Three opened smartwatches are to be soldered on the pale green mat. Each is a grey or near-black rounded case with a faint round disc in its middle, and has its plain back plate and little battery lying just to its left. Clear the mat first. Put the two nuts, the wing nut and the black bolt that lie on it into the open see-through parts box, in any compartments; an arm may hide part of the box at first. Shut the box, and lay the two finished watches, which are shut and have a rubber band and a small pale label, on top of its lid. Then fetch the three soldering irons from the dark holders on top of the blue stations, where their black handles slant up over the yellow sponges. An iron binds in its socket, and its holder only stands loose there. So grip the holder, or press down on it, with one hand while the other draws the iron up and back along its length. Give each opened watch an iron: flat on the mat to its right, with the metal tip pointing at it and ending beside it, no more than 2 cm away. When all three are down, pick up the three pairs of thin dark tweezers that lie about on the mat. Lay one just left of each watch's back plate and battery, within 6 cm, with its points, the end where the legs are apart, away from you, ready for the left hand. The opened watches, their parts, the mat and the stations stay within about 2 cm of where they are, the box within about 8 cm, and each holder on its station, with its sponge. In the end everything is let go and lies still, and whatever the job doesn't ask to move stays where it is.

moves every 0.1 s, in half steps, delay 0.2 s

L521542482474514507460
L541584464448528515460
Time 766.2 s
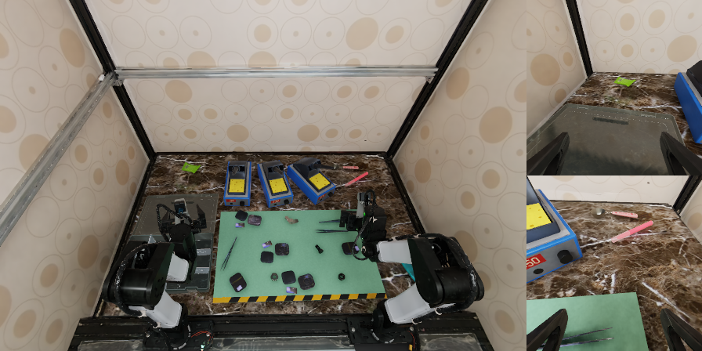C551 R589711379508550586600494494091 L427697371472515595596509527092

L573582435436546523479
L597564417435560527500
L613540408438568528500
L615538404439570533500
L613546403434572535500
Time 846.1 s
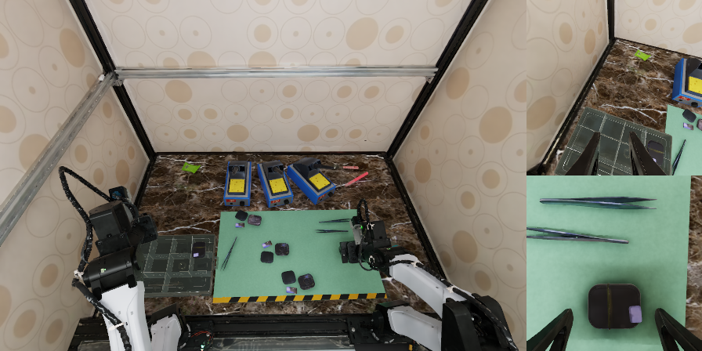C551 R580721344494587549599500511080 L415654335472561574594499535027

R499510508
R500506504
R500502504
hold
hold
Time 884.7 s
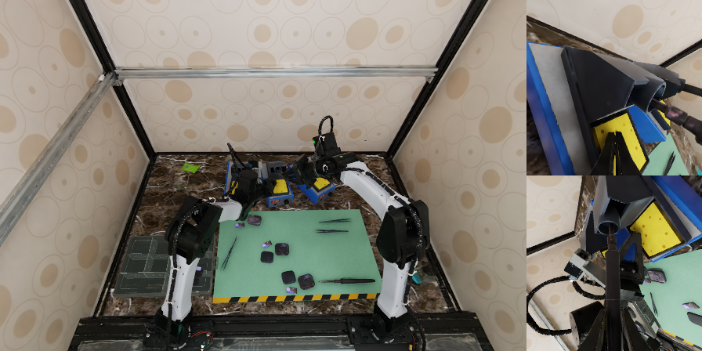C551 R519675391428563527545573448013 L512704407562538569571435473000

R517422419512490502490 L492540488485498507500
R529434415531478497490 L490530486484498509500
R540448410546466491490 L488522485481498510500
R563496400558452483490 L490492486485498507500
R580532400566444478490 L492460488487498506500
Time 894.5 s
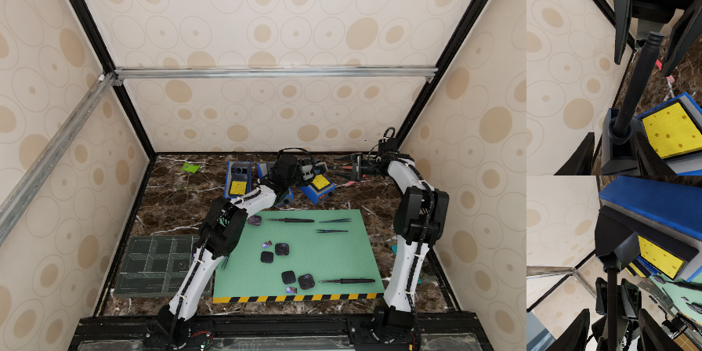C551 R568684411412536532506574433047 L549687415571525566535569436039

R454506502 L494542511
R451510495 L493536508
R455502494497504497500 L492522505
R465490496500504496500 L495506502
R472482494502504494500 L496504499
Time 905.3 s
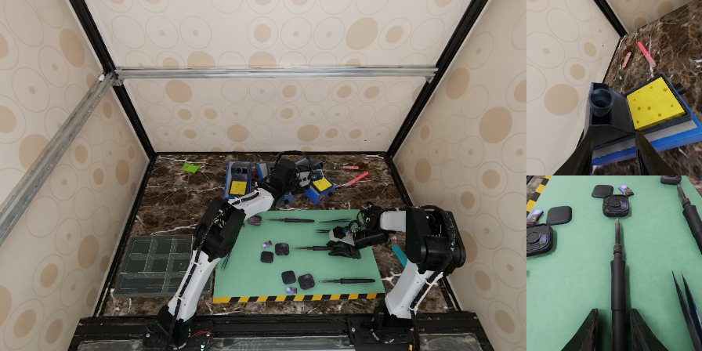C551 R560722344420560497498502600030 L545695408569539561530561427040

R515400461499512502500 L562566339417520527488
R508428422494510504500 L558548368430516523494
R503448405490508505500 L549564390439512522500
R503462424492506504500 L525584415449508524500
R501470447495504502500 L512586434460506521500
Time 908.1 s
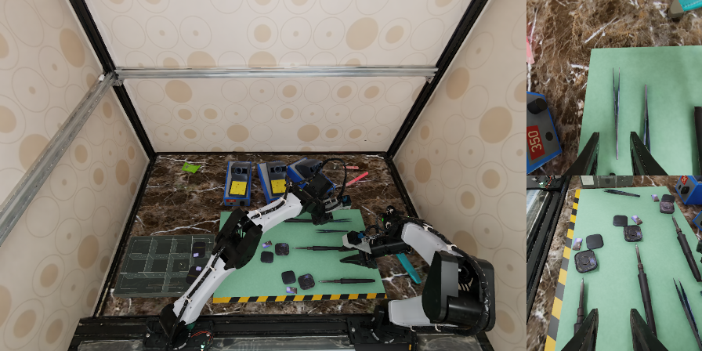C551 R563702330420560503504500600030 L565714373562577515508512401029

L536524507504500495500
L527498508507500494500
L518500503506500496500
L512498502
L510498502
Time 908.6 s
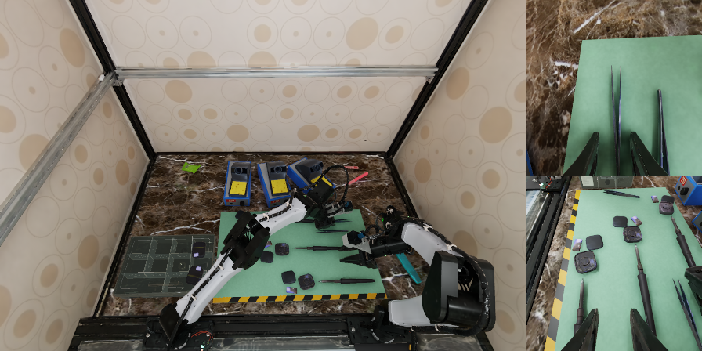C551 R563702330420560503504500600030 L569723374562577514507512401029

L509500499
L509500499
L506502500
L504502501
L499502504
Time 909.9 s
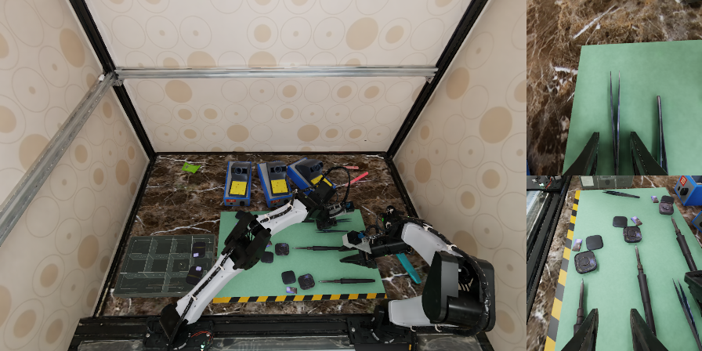C551 R563702330420560503504500600030 L570723374563576515507513401029

L499498502500500500489
hold
hold
hold
L494478498
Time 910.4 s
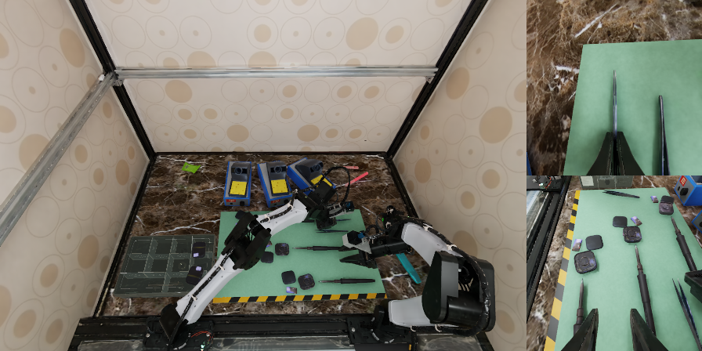C551 R563702330420560503504500600030 L570723374563576516508513401003

L489458496
L464432493498492499498
L442404489498482499498
L391400479497460501498
L357396483500440500498
L333406485503428499498
L334414492505424498498
R511514504491500484505 L332432493505418498498
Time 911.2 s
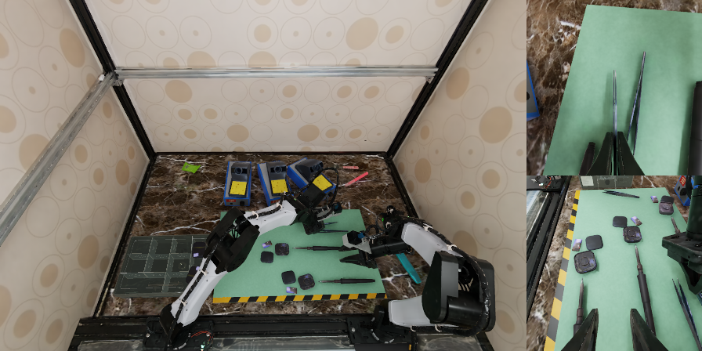C551 R563702330420560503504500600030 L551717366553582520524508403003

R524528511483498466505 L326446493505414498498
R533534538479492441500 L321458493507406498498
R536540558477486425500 L317462498510400497498
R538540576480488411500 L322468509515396495498
R544540582485492403500 L322476515519392494498
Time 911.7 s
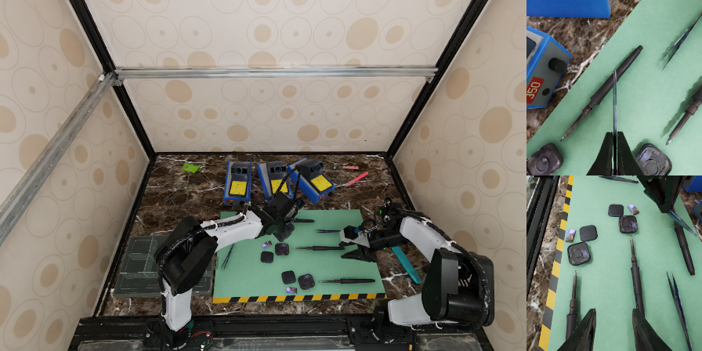C551 R564703336429571500501502600034 L517710361534584542567509427003

R542538582494500402500 L327492523521394495498
R542534582501504404500 L329502529522394498498
R537532571505506417500 L350510532522406498498
R533530566507508428500 L368510534522418498498
R529528547506508445500 L403514530520440499498
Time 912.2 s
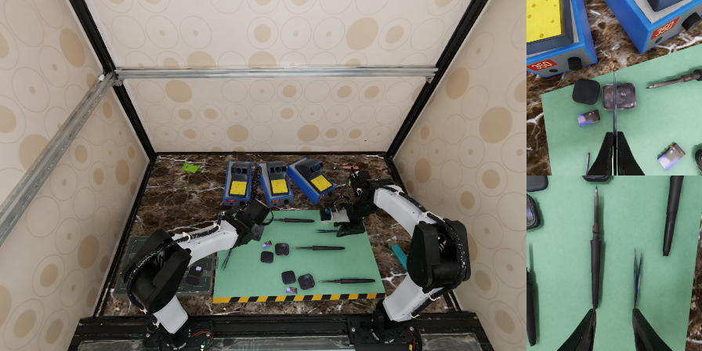C551 R565705355471596497495502600034 L485711364501581559597512481003

R526522533505506459500 L428524527515458501498
R523518517502504471500 L453542519509474503498
R520512510501502479500 L462552510504484506498
R518512504500500483500 L467550503501490509498
R514512503499500485500 L470542502499492508498
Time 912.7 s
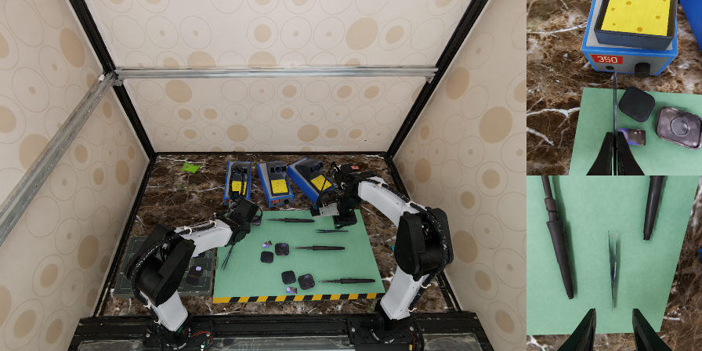C551 R567708363494600501498499600034 L472716370485576563599510512003

R512512502499498487500 L473526498499492508498
R512512502498498489500 L476514495501494509498
R510510502499498491500 L479506492502496507498
R508506501498500493500 L479504492502496507498
R504502500 L478506490499496508498
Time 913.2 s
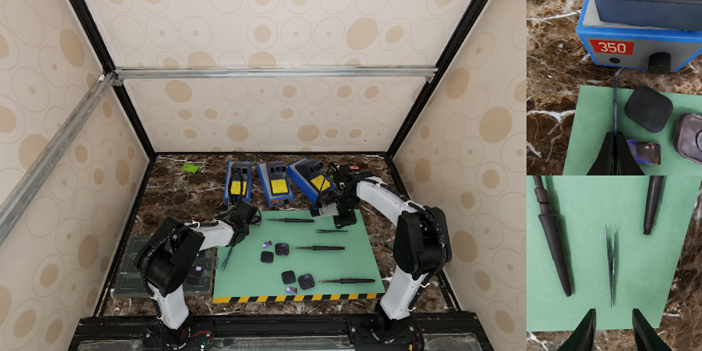C551 R568709364498600501498499600034 L470722371483577562598510514003

L476504489499496508498
L480504490499496508498
L486500493500496506498
L491498497
L495498496
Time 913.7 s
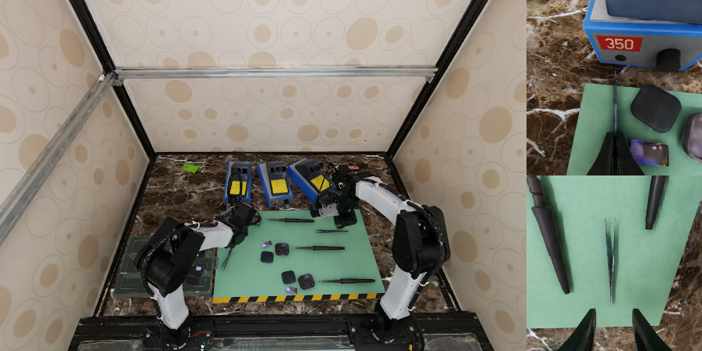C551 R569709364501600501498499600034 L468723370480576562598512516003

L497500497
L500500496
hold
hold
hold
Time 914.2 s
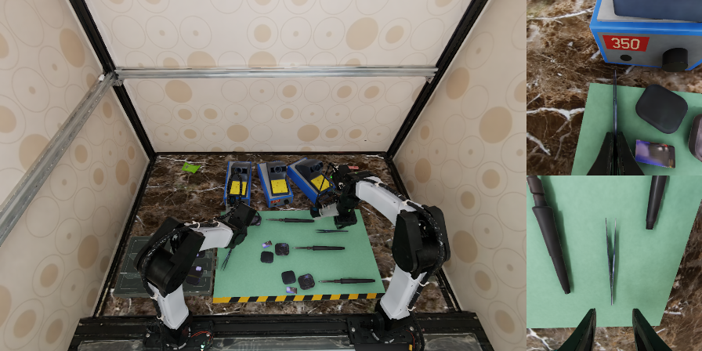C551 R569709364501600501498499600034 L467723370479576562598514517003

hold
L501498498498500499516
L501498498498500499516
L500498500498502499512
L508498501
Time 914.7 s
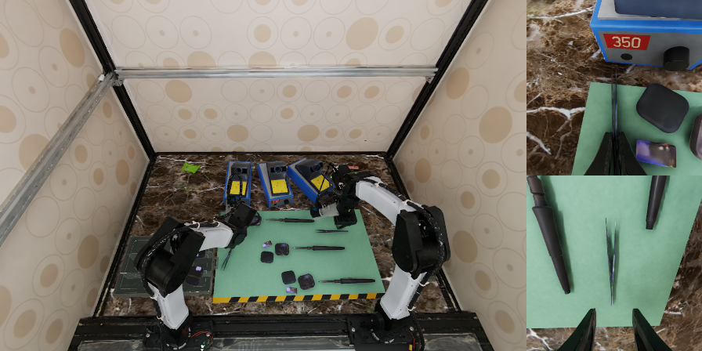C551 R569709364501600501498499600034 L467723370478576561597515517011

L508498503
L508498503
L510478495
L511458487
L514434467492508499506
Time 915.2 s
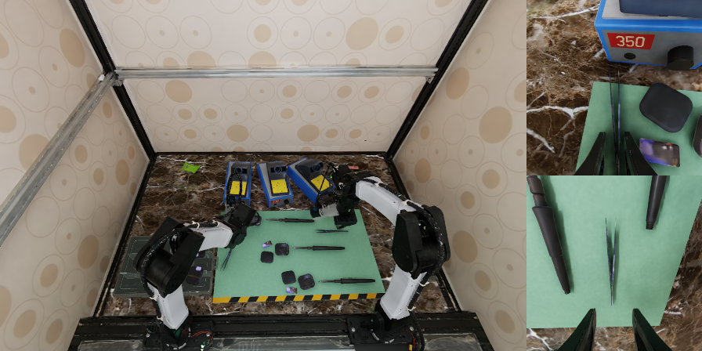C551 R569709364501600501498499600034 L466723370478576561597515517017

L516418452484514503506
L517442425458530504500
L508476403436546506500
L502506386413554504500
L504516375400558499500
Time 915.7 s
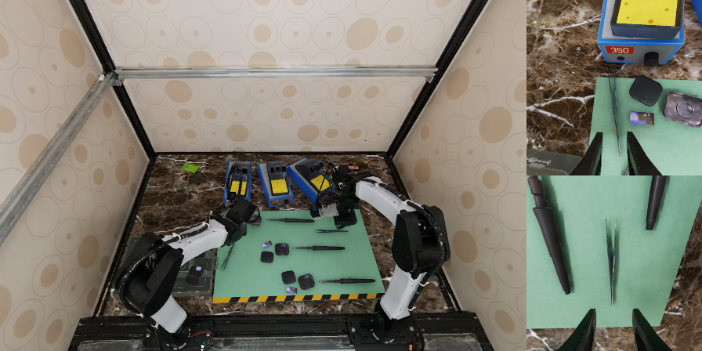C551 R569709364501600501498499600034 L469710363485581556599514507022

L504508393408548494500
L507506407418540491500
L503516422436530493500
L501516441453520495500
L499512461471514498500
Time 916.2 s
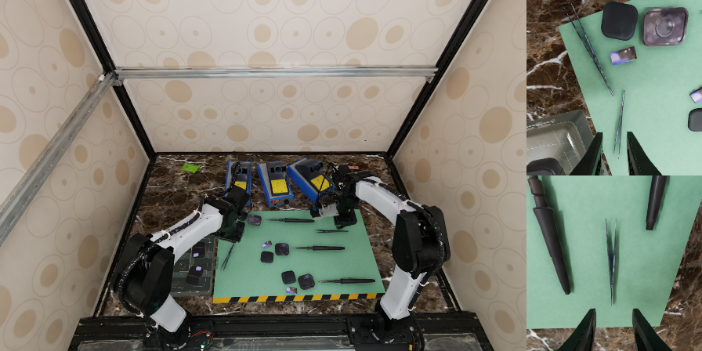C551 R569709364501600501498500600034 L470708348498599516597506475022

L499510478481508499500
L500508489487504501500
L500508494491502501500
L501508496491502501500
L500508496493502502500
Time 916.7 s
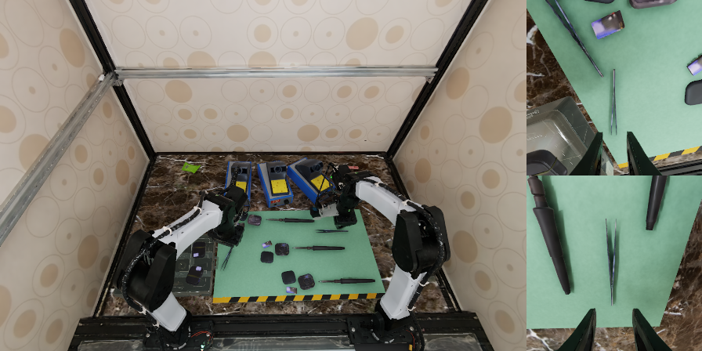C551 R569709364501600501498500600034 L470708343501600503595500468022

L499506497
hold
hold
hold
hold
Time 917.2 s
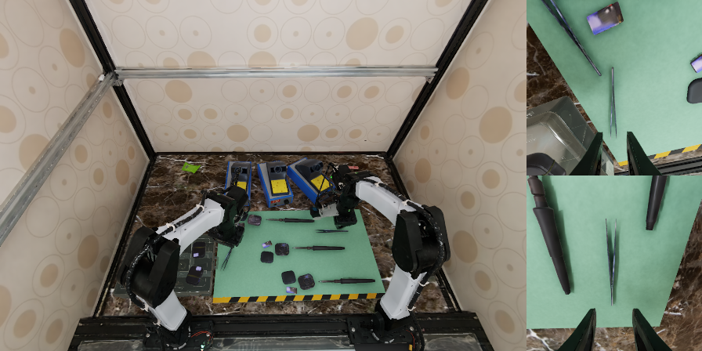C551 R569709364501600501498500600034 L470709342500600500594499467022

L506516513505498498500
L511534523510498495500
L506558517507498498500
L499578504500498500500
L494570498
L497554501
L501536503503498499500
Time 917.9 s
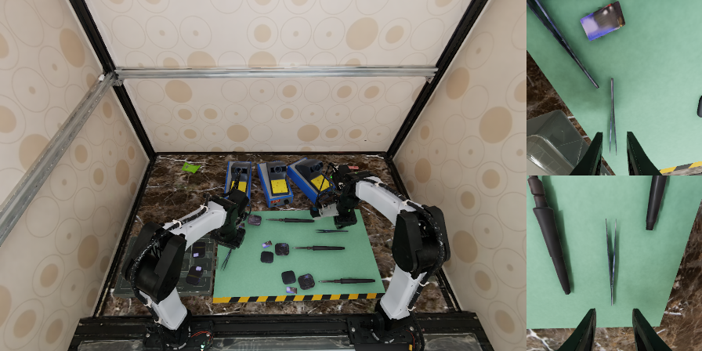C551 R569709364501600501498500600034 L471717343500600500595499467022

L500530500
L498526495
L496520492
L498514495
L500512496
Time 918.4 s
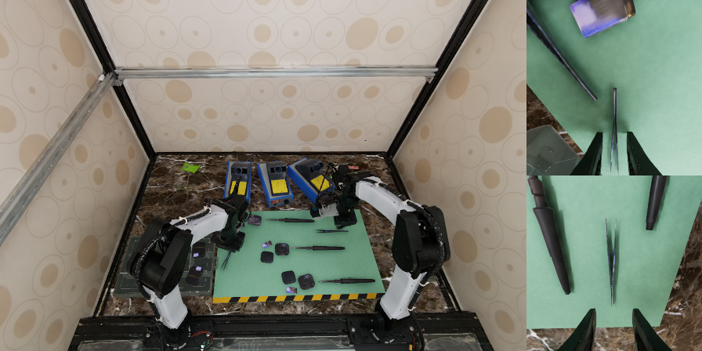C551 R569709364501600501498500600034 L470722343501600500595499468022

L498512493
L498510495
L499506497
hold
hold
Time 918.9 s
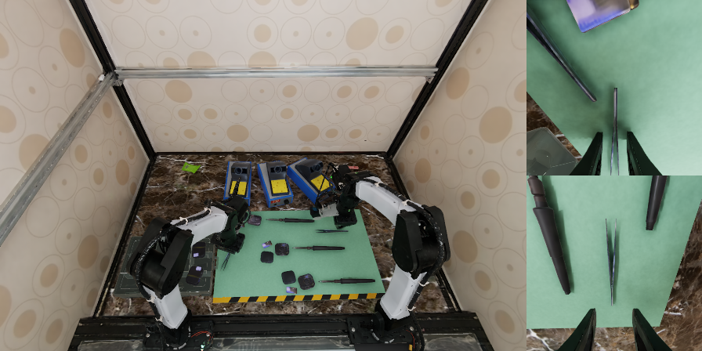C551 R569709364501600501498500600034 L470724343501600500595499468022

hold
hold
L499500497499500502478
L501500498499500502478
L501500498499500502492
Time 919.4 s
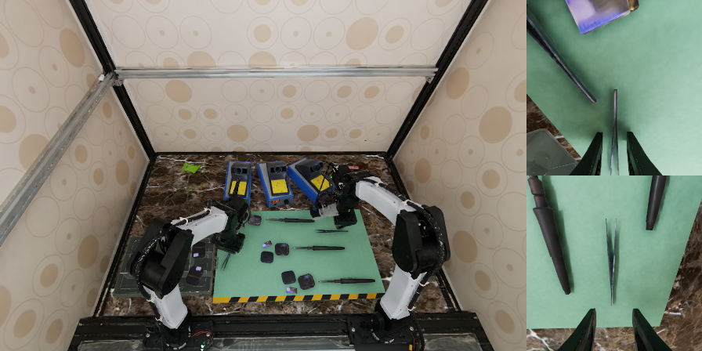C551 R569709364501600501498500600034 L470724343501600500595499468015

hold
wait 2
L504482500
L512466502
L529450496498518499498
L549438495500538500498
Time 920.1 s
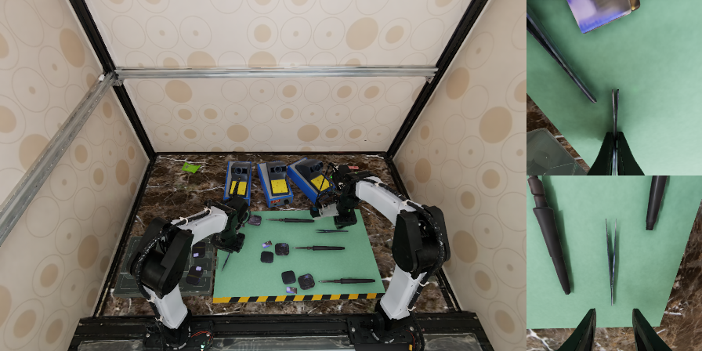C551 R569709364501600501498500600034 L470723343500600500595499469003

L562444482500566500498
L566452471500588500498
L561464467500604500498
L555470467500610500498
L551474472500612500498
